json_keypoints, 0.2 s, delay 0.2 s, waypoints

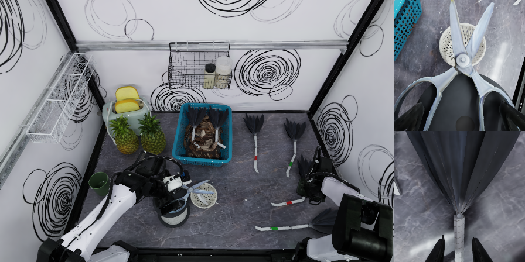R 264 -401 29, 28 -14 -95, -42 -91 1, 35. L 211 141 147, 18 -50 -85, -94 -33 0, 93. Camera -123 60 929, 63 0 -78, -1 -100 0
{"right": {"points": [230.7, -384.6, 142.8, 275.6, -375.9, 28.4, 252.1, -426.2, 28.8]}, "left": {"points": [189.8, 201.1, 249.2, 157.3, 122.4, 147.4, 264.3, 159.9, 147.4]}}

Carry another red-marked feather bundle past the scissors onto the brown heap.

{"right": {"points": [236.9, -387.9, 128.9, 282.3, -381.3, 15.0, 260.2, -428.4, 15.3]}, "left": {"points": [190.5, 199.7, 249.4, 156.4, 121.7, 147.4, 264.1, 159.5, 146.3]}}
